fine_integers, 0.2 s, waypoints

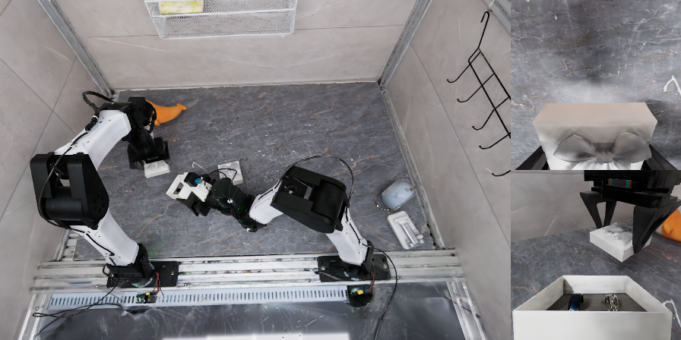R 230 183 82, 41 88 -22, 91 -42 0, 69. L 324 290 91, -1 0 -100, 26 -96 -1, 73. Camera -122 -36 829, 49 1 -87, -3 -100 -2
23043,18298,8247,-17173,-10987,-13733,6865,32362,28956,9092,-31091,-4155,118,7271

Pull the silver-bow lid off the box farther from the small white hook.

23044,18298,8249,-17165,-10982,-13740,6516,32372,28933,6695,-31129,-4091,115,6958
